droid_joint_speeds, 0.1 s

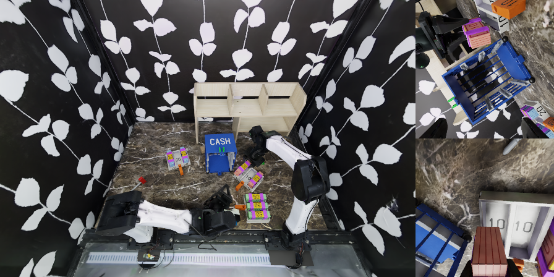R joints 18 108 85 -61 -13 63, 349 -160 89, 4 25 -97, -72 -66 -20, 31. L joints -87 83 40 1 -62 80, 168 -6 151, 90 -29 -32, -12 54 -83, 74. Camera -134 55 883, 64 0 -77, 1 -100 1

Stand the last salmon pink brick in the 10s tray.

[0.00, 0.00, -0.01, 0.01, 0.00, 0.01, 0.83, 0.00, 0.00, 0.00, 0.00, 0.00, 0.00, 0.20]
